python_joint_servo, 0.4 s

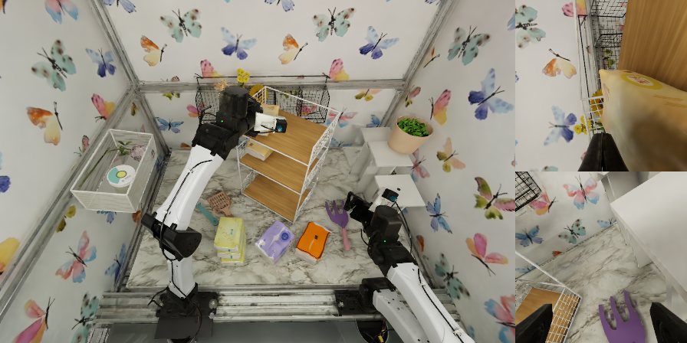R joints 3 39 22 -1 10 29, 296 -318 196, 94 -11 -32, -25 -88 -41, 89. L joints -31 109 135 -43 -5 88, 470 52 466, 87 -40 -29, -26 13 -96, 0. Camera -118 60 878, 63 0 -77, -1 -100 -1
right.servo_j([0.057, 0.679, 0.375, -0.025, 0.170, 0.513])
right.gripper.move(0.089)
left.servo_j([-0.544, 1.907, 2.360, -0.752, -0.080, 1.537])
left.gripper.move(0.000)

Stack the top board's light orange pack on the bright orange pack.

left.servo_j([-0.541, 2.066, 2.612, -1.088, -0.068, 1.533])
